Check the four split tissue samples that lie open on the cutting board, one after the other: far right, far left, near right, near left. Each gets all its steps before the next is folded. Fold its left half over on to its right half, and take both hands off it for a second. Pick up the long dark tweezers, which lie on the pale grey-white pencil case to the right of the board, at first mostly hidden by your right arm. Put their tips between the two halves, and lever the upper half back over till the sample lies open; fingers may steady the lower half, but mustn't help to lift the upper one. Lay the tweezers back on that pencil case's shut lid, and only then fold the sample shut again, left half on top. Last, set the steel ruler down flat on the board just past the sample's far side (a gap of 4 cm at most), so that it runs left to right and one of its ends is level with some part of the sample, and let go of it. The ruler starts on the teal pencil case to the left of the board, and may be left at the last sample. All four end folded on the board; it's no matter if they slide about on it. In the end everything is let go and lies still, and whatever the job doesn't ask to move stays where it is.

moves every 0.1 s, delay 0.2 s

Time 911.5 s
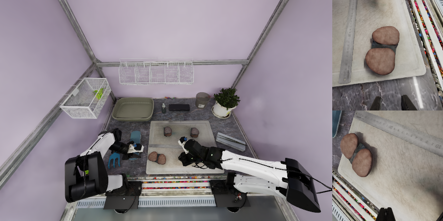C550 R515680298446582519582545537000 L456678304570571491491496400023

R466486513506512512500 L500502509
R469485512506511512500 L500502509
R472483513506510511500 L500502508
R474482512507508511500 L500502507
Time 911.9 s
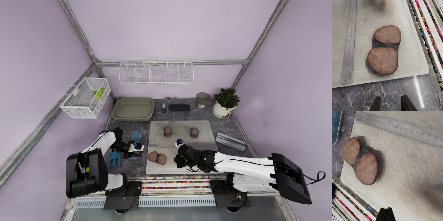C550 R509683297445580523583548529000 L456679306570571490489497401023

R476482512506507510500 L499502507
R477481512506507510500 L499501507501501500500
R477482511506506509500 L499501507
R477482510506506509500 L500501507
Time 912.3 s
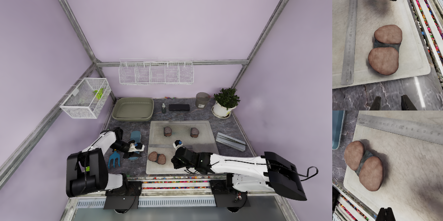C550 R506684297444579525583549527000 L456679306570571490489497401023

R479481511506505509500 L500501506
R482479512507505509500 L500501505
R484478512507505508500 L499501504
R485479511507504507500 L500500504
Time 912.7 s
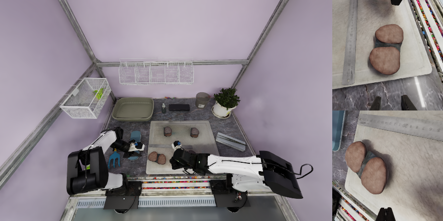C550 R503684297444578526583551525000 L456679307570571490489497401023

R486480511506504507500 L500500504
R487480511506503507500 L500500503
R489483510505503506500
R493489506503502504500
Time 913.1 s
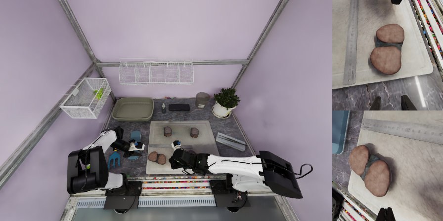C550 R502682298442576530582552525000 L456679308570571490488498401023

R496493503502501502500
R499497501
hold
hold
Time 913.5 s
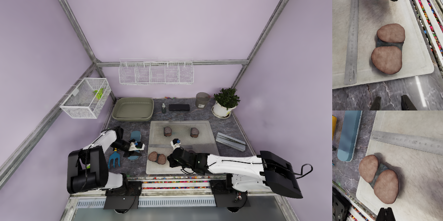C550 R500679300440573533580554525000 L456679308570571490488498401023

hold
R489507502 L504514499
R478513504 L508529499
R471518506 L511538497499501500500
R477522504 L512538497
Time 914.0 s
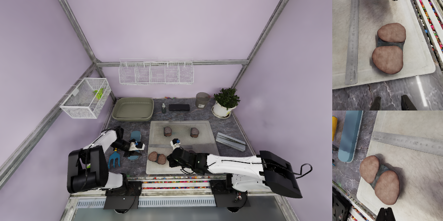C550 R497680300440573533580554525000 L457682308569571490487499401023

R485520503 L511531501
R491517502 L510524502503498500500
R494516501 L509516502502498500500
R498517500 L507510501
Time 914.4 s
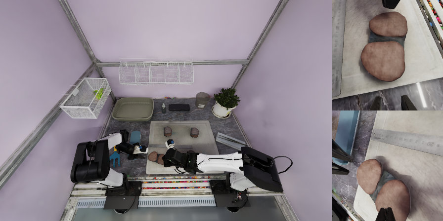C550 R491687302440573533580554526000 L461693307568572488485497401023

R501518499 L506506500
R504518498 L505504497499498499500
R507519497 L504503495498498499500
R509520497 L502503494498498498500
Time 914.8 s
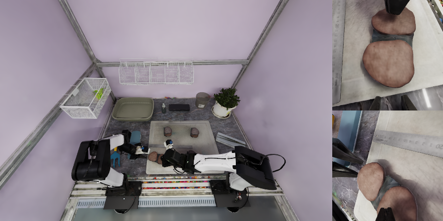C550 R489688302439572533579556526000 L462694308568573490486499401023

R511521496 L502502494
R511521496499500497500 L502502494
R510518497499500497500 L502502494
R509516497499500497500 L501501496
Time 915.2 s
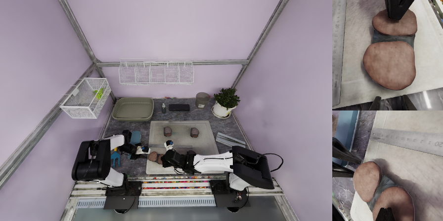C550 R490691302438571534579556526000 L463695308569572490486499401023

R509515497498500497500
R509516497498500496500
R509515497498500496500
R510516497498500496500
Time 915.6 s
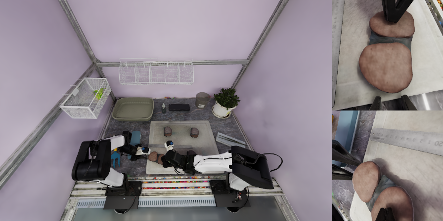C550 R489691302437570534578557526000 L463695307569571489487498401023

R509514497498500496500
R509513497498500496500
R509513497498500495500
R509512497498500495500
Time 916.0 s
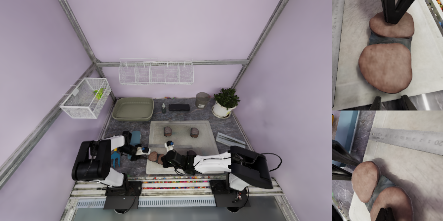C550 R489691302437569534577558526000 L463695306570571489487498401023

R508512497498500495500
R508511497498500495500
R507510497498500495500
R507510497498500495500 L505500499
R507510497498500495500 L511500498
R507510497498500495500 L514499498
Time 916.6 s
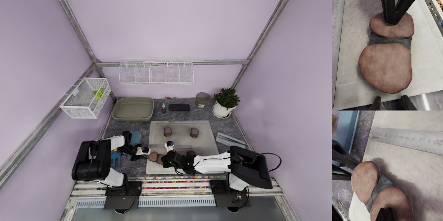C550 R490692302436569534577558526000 L463695306569571489487497401023

R507510497498500495500 L514497499
R507510497498500495500 L508492502
R507510498498500495500 L505486502
R507509498499499496500 L505479501
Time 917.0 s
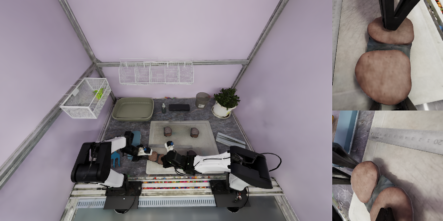C550 R490692302437569534577558526000 L466695306569572489488497401023

R507509497499499496500 L505474501
R507509496499499496500 L508469501
R506509496498499495500 L511466500
R507509497498499495500 L517467498
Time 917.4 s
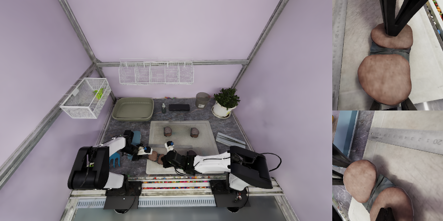C550 R490692302437569534577558526000 L467689306568572491488498401023

R507509497498499495500 L521469497
R506509497498499495500 L526473496
R506509496498499495500 L531476496
R506509496498499495500 L536483495497499498500
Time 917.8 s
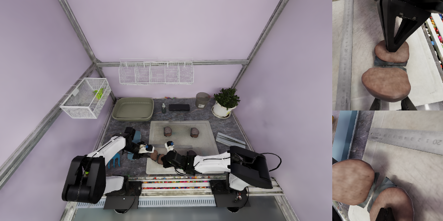C550 R490692302437569534577558526000 L471682306568573491487500401023

R506509496498499495500 L539490496498498499500
R510496496498499495500 L534498498498497500500
R514482495498499495500 L526503501498496501500
R522470494499499495500 L511498509501494506526
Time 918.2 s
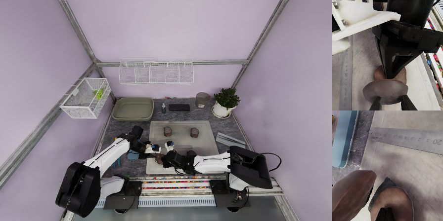C550 R490692302437569534577558526000 L483677302569571486483498401023

R526460493499499497500 L501492516503493510526
R523452495 L494487520505494513514
R526452500500498503500 L491485523506495514500
R530456505500497504500 L488490522505496515500
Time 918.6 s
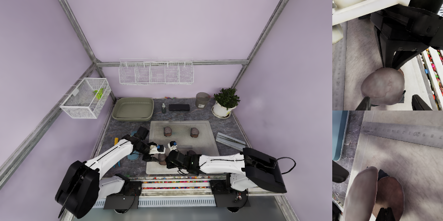C550 R500685299444577531583551524000 L485676304565575489489495401048

R533461508499496504500 L486495520504496516500
R524468505500495504500 L487498516503497514500
R524473503500494504500 L487498517504497514500
R527476502500493504500 L487498519504497514500
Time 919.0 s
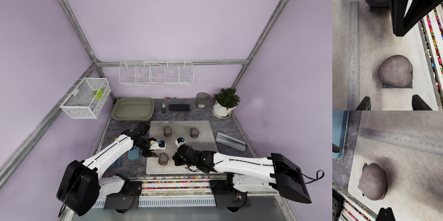C550 R512678301445579528584550521000 L482674308555583491492495400048

R534476505499494505500 L486497522505497515500
R524475504501494506500 L488498520505497513500
R524477503501493506500 L487498519505497513500
R526481502501492506500 L487499520504497514500
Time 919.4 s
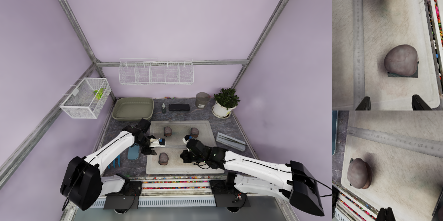C550 R524676302447582523585549519000 L479674312546589493495495400048

R534482505501492506500 L486498523504497515500
R525481504503492506500 L488498521505498513500
R523482502503490506500 L491498515504498509500
R525483502502490505500 L494498510504499506500
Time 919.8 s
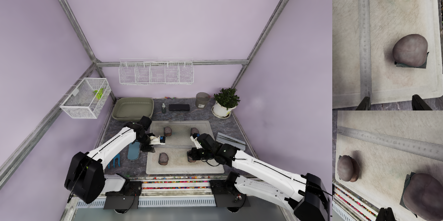C550 R537676304448583518585550517000 L477674316536593494497495400048

R532482505503490505500 L496497509504499504500
R524481504505490506500 L498496510504500503500
R522478505506489506500 L498496510504500503500
R524477508507488506500 L499497509504500502500
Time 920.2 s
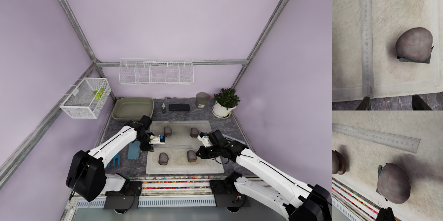C550 R549677303449586510586549514000 L475674316534594495498496400048

R529477512507489506500 L500499505
R523481510508489505500 L500500503
R519483506508488505500 L501499502
R516483507509489504500 L501499502
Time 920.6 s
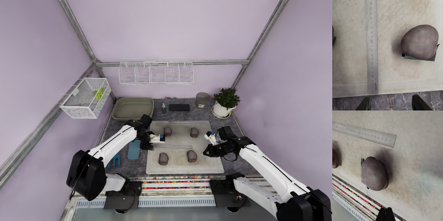C550 R560676305448585506585551514000 L475674318532595497498498400048

R516483510509491504500 L501499501
R513484512510492503500
R510485511510493503500
R507485511510494503500
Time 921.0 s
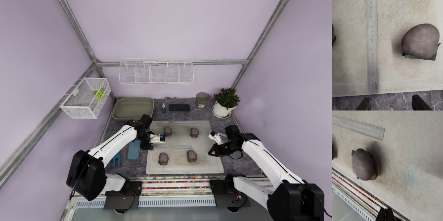C550 R566676304447585501584552517000 L475674318531595497498498400048

R506485512510495503500
R506485513509496502500
R507486513509496502500
R507486513509497502500
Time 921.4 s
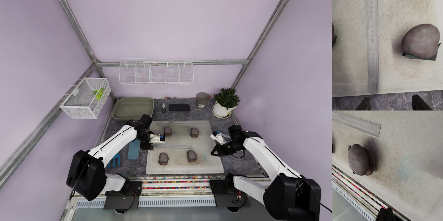C550 R569676304446584499583553519000 L475674318532595497498498400048

R506487512509497502500
R503487512509497501500
R501487512510498501500
R500487512510499501500
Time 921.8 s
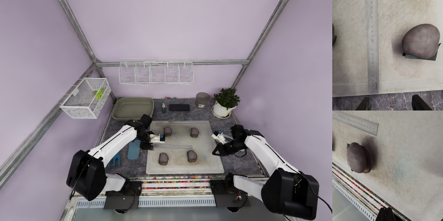C550 R571676304446584498582554521000 L475674318532595497498498400048

R500488512510499501500
R500488512509499501500
R500489511509499501500
R499491509507500501500
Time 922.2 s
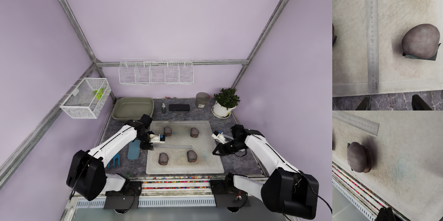C550 R571675305446584499582553523000 L475674318532595497498498400048

R499495505504500501500
R499498504
R499499503
R500500502
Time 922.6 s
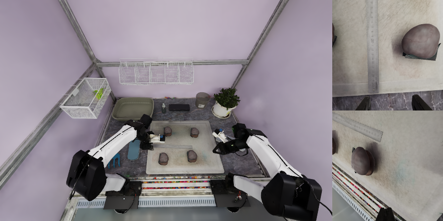C550 R571672307445583504581552526000 L475673318532595498498498400048

hold
hold
hold
L509507510
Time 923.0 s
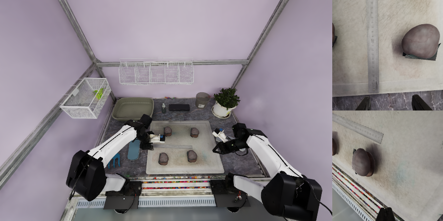C550 R571672307445583504581552526000 L475673318532595498498498400048

L518514520499500501500
L520516522
L519526522
L515531519501499502500
L512530517
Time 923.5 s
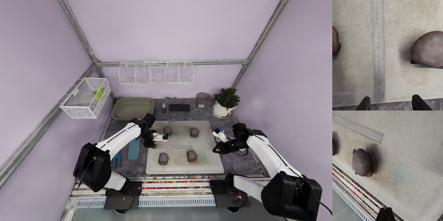C550 R571672308445583504581552526000 L480677323532595497497497400048

L508533512501499503500
L502532508501499503500
L499532505500499504500
L498530503499499504500
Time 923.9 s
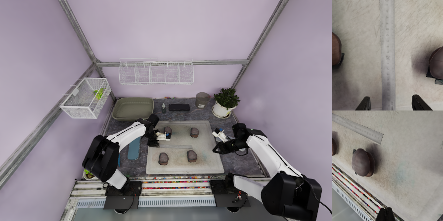C550 R571672308445583504581552526000 L484685326532595498497498400048

L498527502499499504500
L497523500499499504500
L496522499499500504500
L496521498499500504500
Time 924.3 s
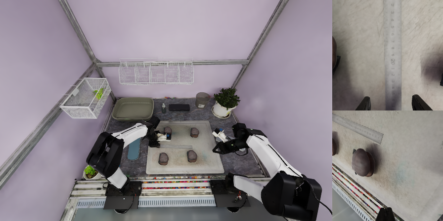C550 R571672308445583504581552526000 L484690328532595498497499400048

L495521497498500504500
L494521496498500504500
L494521495498500504500
L494518495498500504500
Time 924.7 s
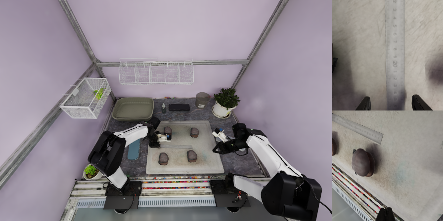C550 R571672308445583504581552526000 L485692328532595498497499400048

L494516496498499504500
L494514496498499504500
L494513496498500504500
L494513495497500505500
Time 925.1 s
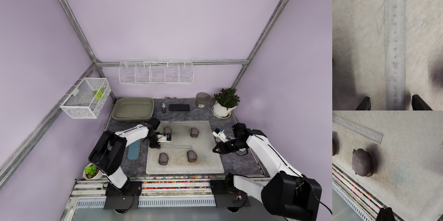C550 R571672308445583504581552526000 L484694328532595499497500400048

L494513495497500505500
L494511496498500504500
L496507496
L496505497
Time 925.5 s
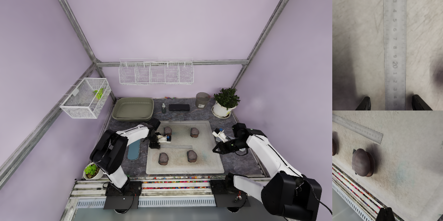C550 R571672308445583504581552526000 L484695327530595498497498400048

L496505497
L496505497499500502462
L496505497499500502462
L496505496499500502480
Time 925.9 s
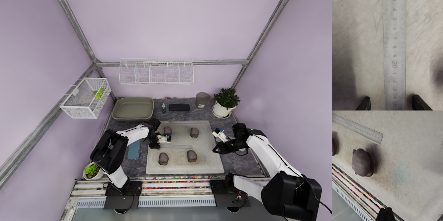C550 R571672308445583504581552526000 L484695328531595499497499400031

L497505496498500502487
L497505496498500502487
L497505496498500502487
L497505496
L497505496
L497505496
L497504496
L497505496
L497505496
L497505496
L497505496
L497496496
L497487496
L509482494498498502490
L522478493499497502490
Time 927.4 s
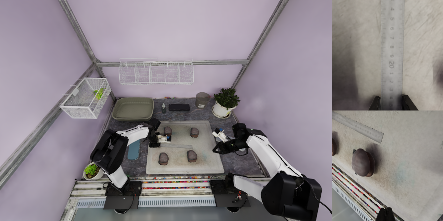C550 R571672308445583504581552526000 L484695327530595498498498400024

L535479494500497501490
L542482497501495499490
L530486503502494498490
L529490505501493498490
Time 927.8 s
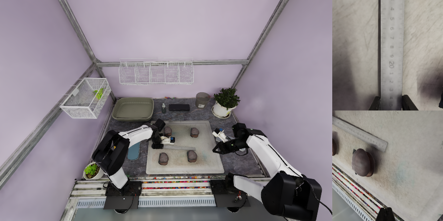C550 R571672308445583504581552526000 L492692323527596496497497400024

L528492505501494498490
L531491507502494498490
L526490507503496497490
L522490508503496497490
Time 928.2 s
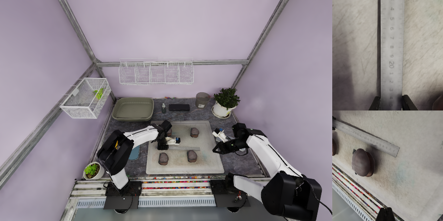C550 R571672308445583504581552526000 L500693321525597496501496400025

L520490509503496497490
L521490509503496497490
L520491508503497497490
L519491508503497497490
